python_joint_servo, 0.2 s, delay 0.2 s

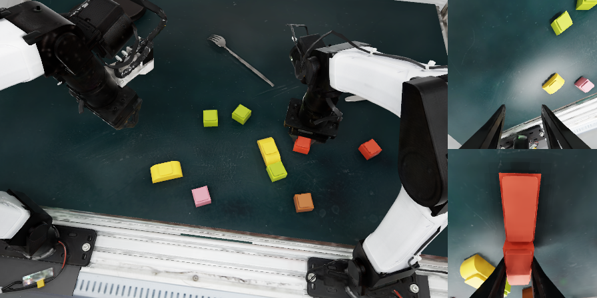R joints 22 102 64 -52 0 31, 282 -189 27, 0 0 -100, -16 -99 0, 31. L joints -30 78 64 -65 0 0, 230 175 134, 16 -9 -98, -49 -87 0, 54. Camera -106 -56 700, 45 5 -89, 12 -99 1
right.servo_j([0.386, 1.781, 1.113, -0.909, 0.005, 0.549])
right.gripper.move(0.031)
left.servo_j([-0.520, 1.365, 1.118, -1.131, -0.008, -0.004])
left.gripper.move(0.054)

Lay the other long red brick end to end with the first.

right.servo_j([0.384, 1.788, 1.102, -0.899, 0.004, 0.545])
right.gripper.move(0.000)
